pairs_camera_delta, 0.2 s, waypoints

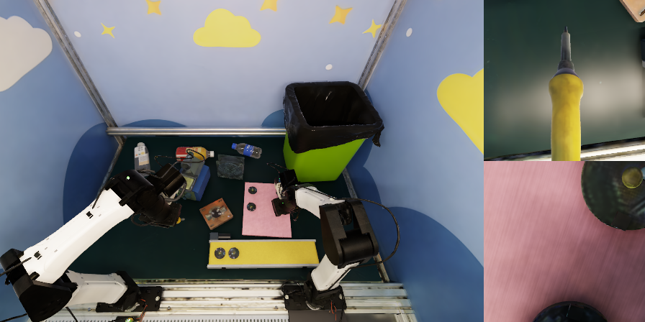R 169 203 946, -9 40 91, 97 -19 17, 53. L -229 189 704, 1 52 85, 99 14 -10, 14. Camera 879, 1 -64 -77

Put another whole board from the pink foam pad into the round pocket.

R: position x=+0 y=-1 z=+2 rotation rx=+0.4 ry=+0.6 rz=-0.2 grip=-23 | L: position x=+0 y=-1 z=+0 rotation rx=+0.0 ry=+0.0 rz=+0.0 grip=-14
